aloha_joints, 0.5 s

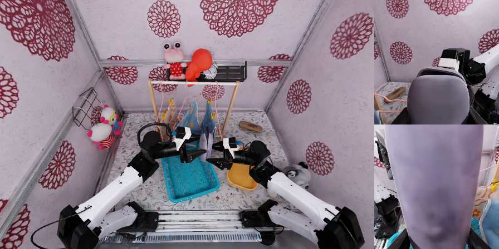R joints 29 58 35 23 -51 1, 200 -36 316, 16 99 0, 99 -16 1, 62. L joints -37 61 50 15 45 -2, 197 6 391, 14 -99 5, -99 -14 -4, 61. Camera -129 63 896, 64 0 -76, -1 -100 0
[-0.637, 1.071, 0.880, 0.267, 0.783, -0.035, 0.66, 0.513, 1.007, 0.609, 0.405, -0.889, 0.016, 0.67]

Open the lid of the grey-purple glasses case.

[-0.837, 0.909, 0.790, 0.148, 0.249, -0.024, 0.61, 0.711, 0.809, 0.513, 0.272, -0.365, 0.015, 0.61]
